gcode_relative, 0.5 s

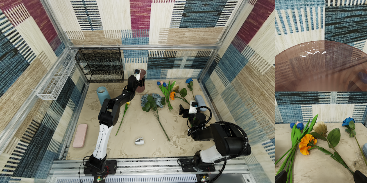R 371 -309 105, 98 1 -18, 1 -100 -3, 91. L 637 37 169, 92 -37 -14, -38 -93 -1, 68. Camera -85 59 870, 62 0 -78, -2 -100 -2

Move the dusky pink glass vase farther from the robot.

T2 G91 G1 X0.5 Y0.3 Z-8.0 A-0.1 B0.1 C0.2 S27.0
